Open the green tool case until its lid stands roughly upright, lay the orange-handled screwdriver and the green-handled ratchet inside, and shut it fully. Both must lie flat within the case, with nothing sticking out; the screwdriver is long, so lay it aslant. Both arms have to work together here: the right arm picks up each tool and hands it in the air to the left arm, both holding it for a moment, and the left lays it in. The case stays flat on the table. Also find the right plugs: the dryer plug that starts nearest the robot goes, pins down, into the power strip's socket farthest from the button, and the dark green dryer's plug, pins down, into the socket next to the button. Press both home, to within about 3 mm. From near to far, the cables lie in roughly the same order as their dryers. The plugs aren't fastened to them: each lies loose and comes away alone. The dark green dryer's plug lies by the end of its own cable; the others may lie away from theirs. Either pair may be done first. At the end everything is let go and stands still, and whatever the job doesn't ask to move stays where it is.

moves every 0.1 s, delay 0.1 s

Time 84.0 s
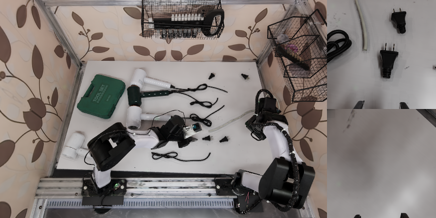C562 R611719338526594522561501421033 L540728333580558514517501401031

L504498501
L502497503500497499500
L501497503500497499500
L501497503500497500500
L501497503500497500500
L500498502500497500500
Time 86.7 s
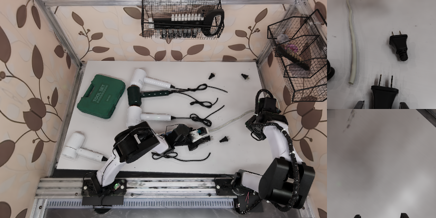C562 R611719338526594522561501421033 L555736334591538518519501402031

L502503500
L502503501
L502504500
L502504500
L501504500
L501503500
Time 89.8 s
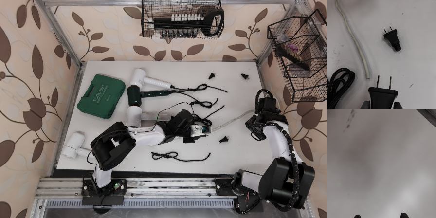C562 R611719338526594522561501421033 L547721334579560510494524403020

L471490502515514521490
L469490503515513522490
L468490504516513522490
L467489504516512522490
L467489504516512522490
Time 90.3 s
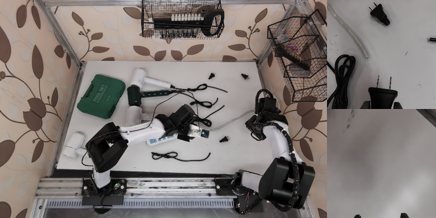C562 R611719338526594522561501421033 L540719335565576508470535411020

L467488504515513522490
L467488503515513522490
L467488502515513522490
L466490501515513522490
L466491501515513522490
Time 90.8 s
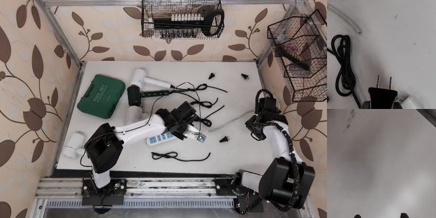C562 R611719338526594522561501421033 L531717337546588514448539424020

L468492500516514522490
L469493500516514522490
L469494502516514522490
L468495503516514522490
L468497504516514521490
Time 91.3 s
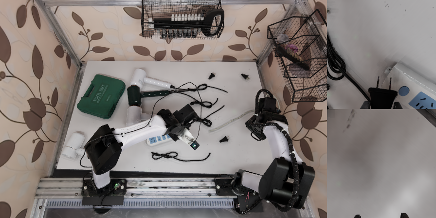C562 R611719338526594522561501421033 L522718337526594523427535441020

L468499504516514521490
L467502502515513521490
L469504501513511520490
L472503501511509518490
L478499501509506513490
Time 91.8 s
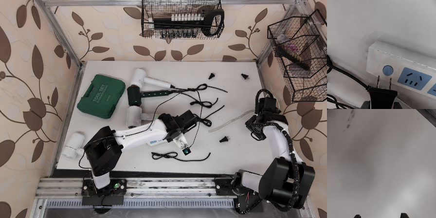C562 R611719338526594522561501421033 L514720338511593535413526459020

L480498501507505511490
L481497500507505510490
L482497500507505510490
L482498500507505510490
L483497501508505510490
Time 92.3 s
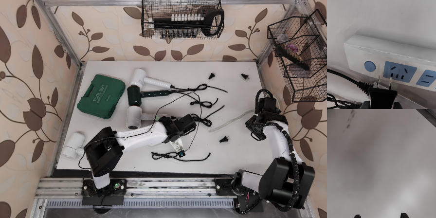C562 R611719338526594522561501421033 L510722339503591541408518466020

L485496501507504508490
L488494500505503506490
L491493500504502504490
L492492500503501503490
L491493499503501503490
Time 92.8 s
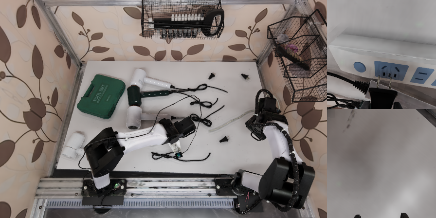C562 R611719338526594522561501421033 L508723339500590544405514471020

L491493499502500502490
L492494498
L494497499
L495501498
L496502498
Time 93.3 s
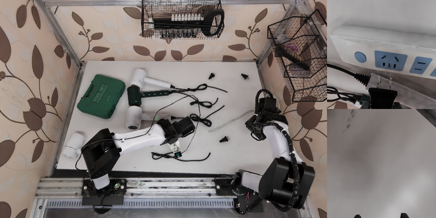C562 R611719338526594522561501421033 L507721340500588547405515471020

L497502498
hold
hold
hold
hold
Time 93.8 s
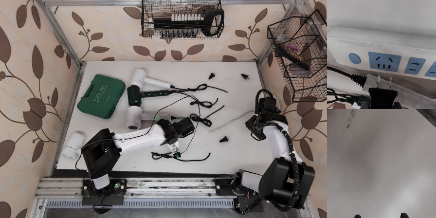C562 R611719338526594522561501421033 L506721339499589546405513471020

L501503500
L502505500
L502507500
L502508501
L502507501
L503506502
L504505502
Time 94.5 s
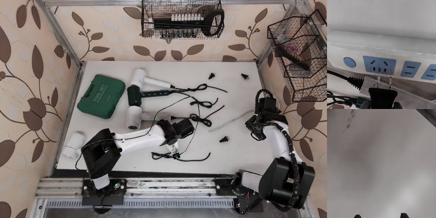C562 R611719338526594522561501421033 L505722339498589546405512471020

L504505502
L504505502
L503505502
L503505501
L502505501
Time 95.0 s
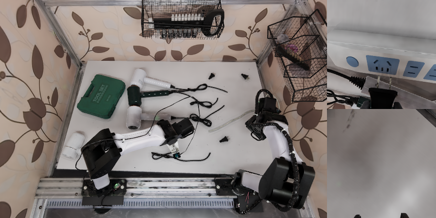C562 R611719338526594522561501421033 L506722339499589546405514471020

L501505500
L500503500
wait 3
L500502500
L501503500
L500505500
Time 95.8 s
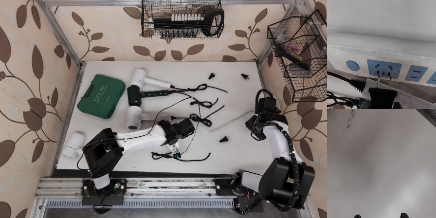C562 R611719338526594522561501421033 L507724339498589546405513471020

L500506500
L500506499
L500504499
L501504499
L502503499
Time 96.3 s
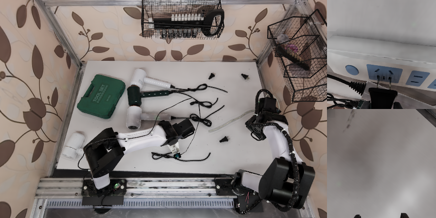C562 R611719338526594522561501421033 L507725339499589546405513471020

L503503499
L503503499
L502502499
L500501499
hold
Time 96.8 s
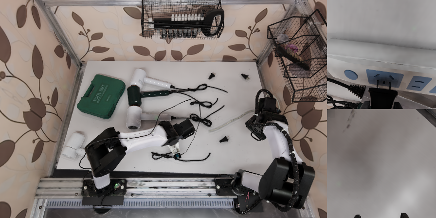C562 R611719338526594522561501421033 L507726339498589546405513471020

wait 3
L499505497500500501490
L497510495499501502490
L495515492498501504490
L493519490497501505490
L490524487494501506490
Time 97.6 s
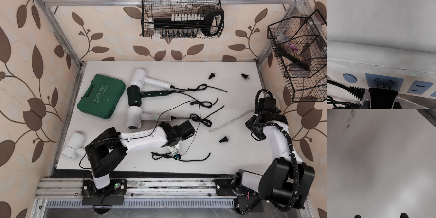C562 R611719338526594522561501421033 L507727339498588548405513472020

L488529483492501507490
L485533480489501508490
L482537476486501510490
L481539475484500510490
L479538474483500511490
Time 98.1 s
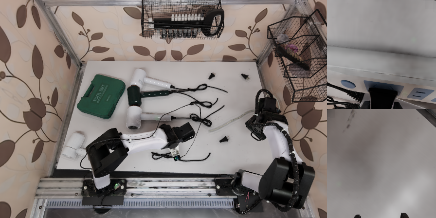C562 R611719338526594522561501421033 L507729339498587549404512473020

L479538473483500511490
L479538473483500511490
L485529481488500508490
L491519489493500505490
L496510495496499502490
L500502501500499500490
L500502501
L500503500
L499503499
L499504499
L499503499
L499504499
L499504499
L499503499
L499503499
L499503500
L500503500
L500503500
L500503499
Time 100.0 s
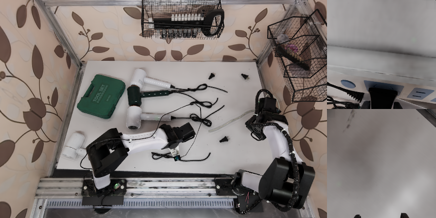C562 R611719338526594522561501421033 L507729339497587549405512473020

L500503499
L500503499
L499503499499500500518
L499503499499500500518
L499502499499500500516
L500496500
L500493501
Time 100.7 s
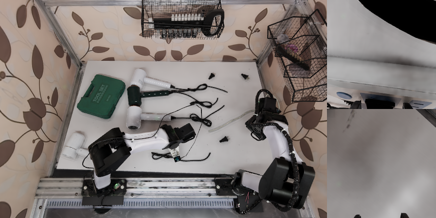C562 R611719338526594522561501421033 L507731338496588547405511472037

L500493501
L500479498
L501465494
L508457491499496494500
L517454488497492489500
L523463486494487485500
L523474483491485483500
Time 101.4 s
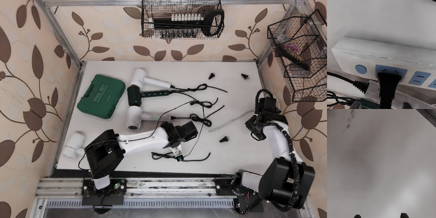C562 R611719338526594522561501421033 L510722336499589546407516468037

L522481483489483483500
L524484483488483482500
L527484484488483481500
L528486484488483480500
L529489485488483480495
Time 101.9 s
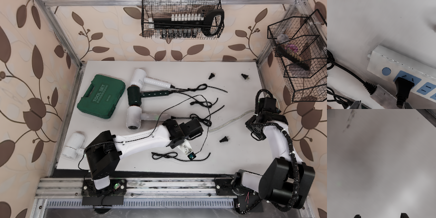C562 R611719338526594522561501421033 L518716331510593537420529448037

L530491487488483480495
L532491490488483479500
L536490492489482478500
L538492495489482477500
L539493496490483477500
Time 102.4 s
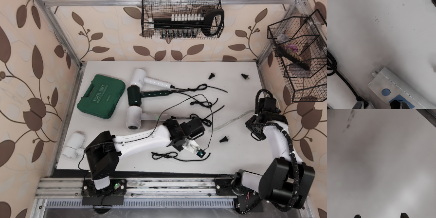C562 R611719338526594522561501421033 L524715327522594527440535428032

L540495498490483477500
L539497499489483477500
L537501499489483477500
L536504499489483477500
L535505500489483477500
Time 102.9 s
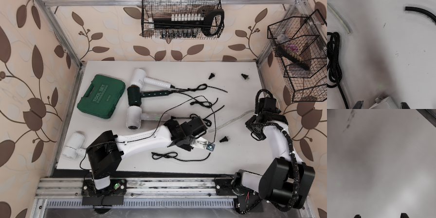C562 R611719338526594522561501421033 L534715326538590523465537414032

L537503501489483477500
L539502501490483476500
L540501502490483476500
L540502501490484475500
L540502501490484475500
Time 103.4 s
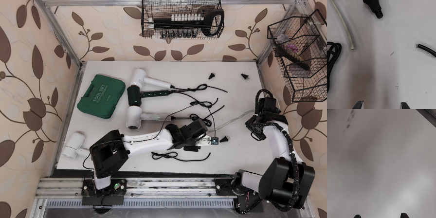C562 R611719338526594522561501421033 L543720326552583522493530405032

L539503501490483475500
L540502502491483474500
L539500502491484475500
L536497503493486477500
L532493504495487479500
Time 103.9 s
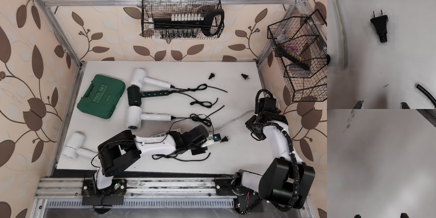C562 R611719338526594522561501421033 L552727325564573524518516403032

L525490504497491483500
L521491504498492485500
L519493505499493487500
L518495505499493488500
L517497504499493489500
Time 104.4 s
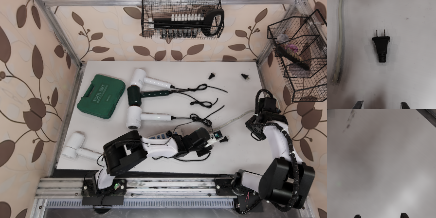C562 R611719338526594522561501421033 L558727325571565526529506405032

L517497503499493489500
L516496504500493489500
L513495504501495491500
L510494504502496493500
L509492504502498494500
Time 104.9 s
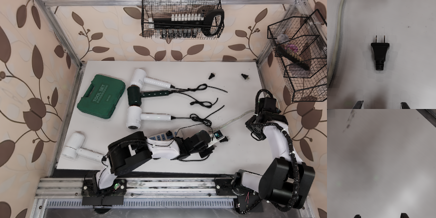C562 R611719338526594522561501421033 L561729325574561528536500407032

L508492504502498495500
L507494503503499496500
L507494503503499496500
L507494503503499496500
L505496502502499497500
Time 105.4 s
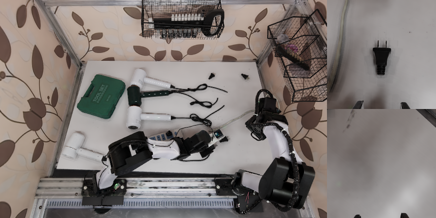C562 R611719338526594522561501421033 L562728325575559530537500407032

L503497501
L502497501
hold
hold
hold
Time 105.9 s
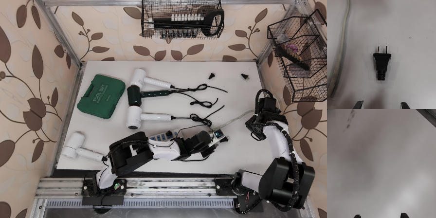C562 R611719338526594522561501421033 L563727326576557531538501407032

L513504506501502496500
L524508510503502492500
L531509513504503489500
L525503510504503490500
L522497509504503491500
L520492509503503491500
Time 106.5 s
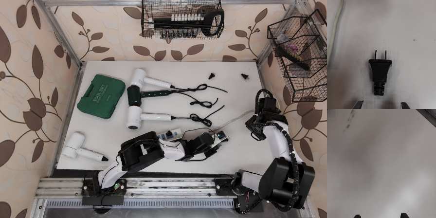C562 R611719338526594522561501421033 L570735328579552532537501407032

L518495509503503493500
L513500507502503495500
L509502507502502497500
L508500507502502497500
L507499507502502497500
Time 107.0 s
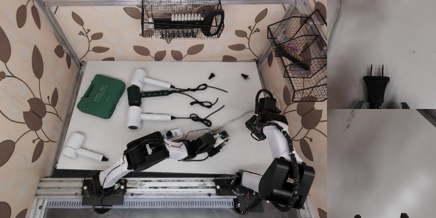C562 R611719338526594522561501421033 L575736329582547532536500407032

L507500507501502497500
L507501507
L506501507
L504499507
L502498506
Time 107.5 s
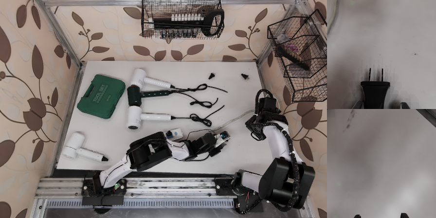C562 R611719338526594522561501421033 L577738330583546532536500407032

L502498505
L501498505
L501498505
L501498503
L501498500
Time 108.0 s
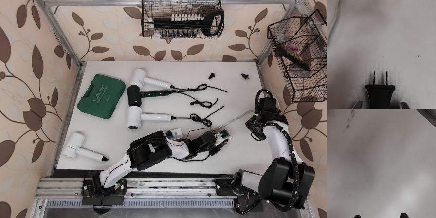C562 R611719338526594522561501421033 L577738331584545531535500406032

L501499499
hold
hold
L500500499500500500467
L500500499500500500467
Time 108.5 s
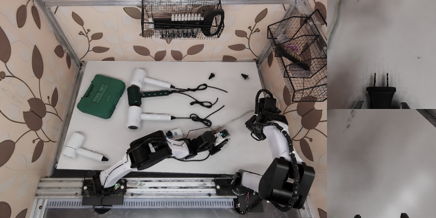C562 R611719338526594522561501421033 L577737331584545531534500406026

L500500499500499501481
L500500499500499500481
L500500499500499501481
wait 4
L499483501
L499467501
L491455499502503504490
L484444498505506507490
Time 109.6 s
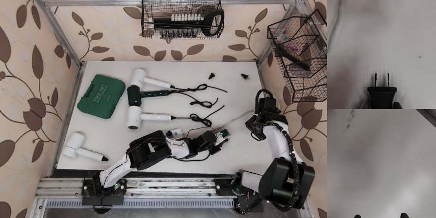C562 R611719338526594522561501421033 L577737331583547531535501406020

L475449496509510511490
L466466494510513515490
L458488493510515521490
L453504492509516525490
L452506491509517526490
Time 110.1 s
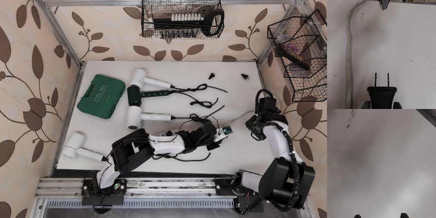C562 R611719338526594522561501421033 L569720331579554528524515404020

L452500489510518524490
L452495489510518523490
L452493489510518523490
L451494489510518523490
L450496489509518524490
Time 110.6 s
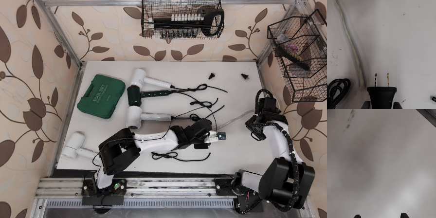C562 R611719338526594522561501421033 L555719329566571523499531405020

L450495491510517524490
L450494492510517524490
L450491494511516523490
L451487495511516522490
L452485496511516521490
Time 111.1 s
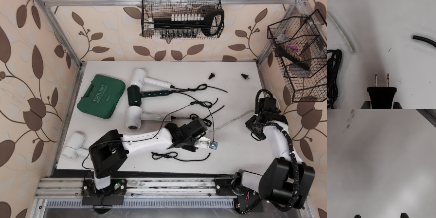C562 R611719338526594522561501421033 L540719325548585520470538412020

L452485496511516522490
L452487497511516522490
L451489497511516523490
L451491498511516523490
L450493499511516523490
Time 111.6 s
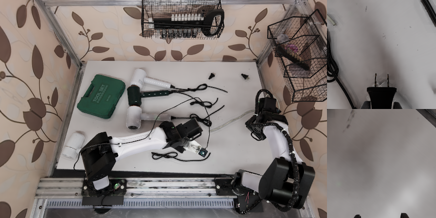C562 R611719338526594522561501421033 L525716325530592525445538425020

L450496500511516523490
L448500500511516524490
L447505501510516525490
L447507503510516525490
L448508506510516525490
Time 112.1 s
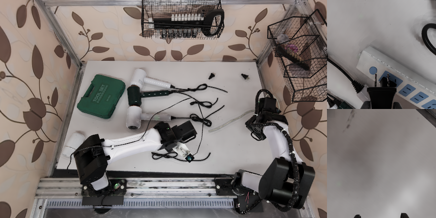C562 R611719338526594522561501421033 L511715327512593535424531443020

L448508508511516525490
L451508510510515523490
L455506510509513521490
L463504510508511517490
L474500507506508512490
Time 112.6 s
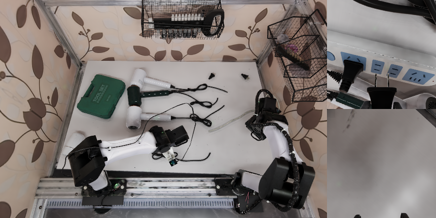C562 R611719338526594522561501421033 L497719329495589545409515461020

L477500505505506510490
L478500505505505509490
L476501503504505509490
L477501503504504509490
L478500503503504508490
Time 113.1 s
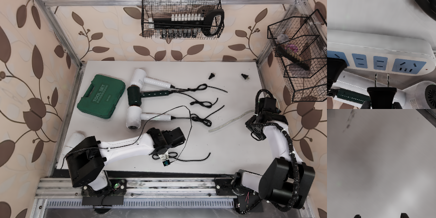C562 R611719338526594522561501421033 L492721332491586551405508469020

L479500503503503507490
L478501502503503508490
L481500501502503507490
L484499500501502505490
L486498500501501504490
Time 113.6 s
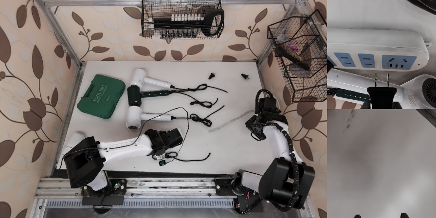C562 R611719338526594522561501421033 L489721333488583554404503474020

L486498499501500503490
L486499498500499504490
L485500498500499504490
L488499498500499503490
L490500498499500503490
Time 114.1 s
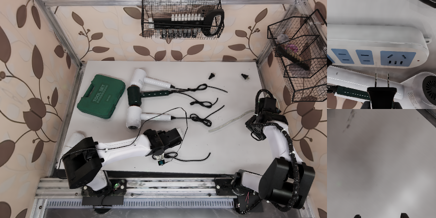C562 R611719338526594522561501421033 L488721333488582555403504474019

L494501498
L497501499
L498501499
hold
hold
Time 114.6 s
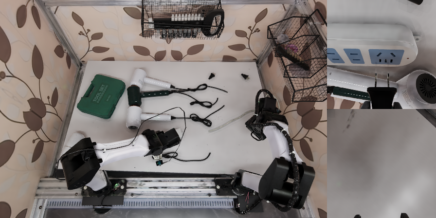C562 R611719338526594522561501421033 L486721333486582555403501474019

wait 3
L500503499
L498505498
L499507497
L501507498
L504504500501499497490
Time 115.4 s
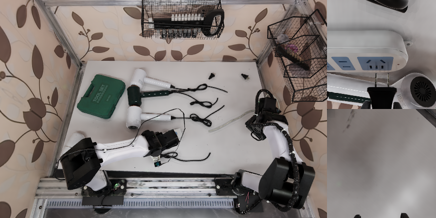C562 R611719338526594522561501421033 L484723332484583554403498474019

L506502501501499497490
L506500501501500497490
L506500501501500497490
L506500501
L505500501
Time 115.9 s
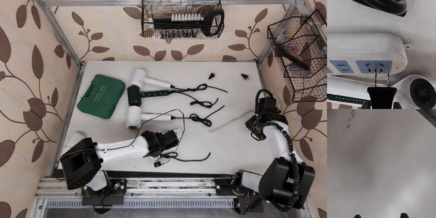C562 R611719338526594522561501421033 L484723332485583554403499474019

L504500500
L503500500
L502501499
hold
hold
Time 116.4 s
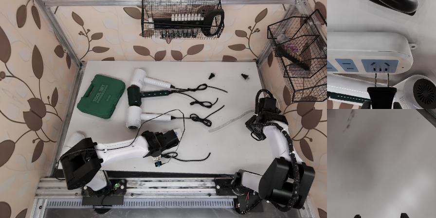C562 R611719338526594522561501421033 L485723332486582555403501474019

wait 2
L501502500
L501503499
L501504499
L501506498
L501506498
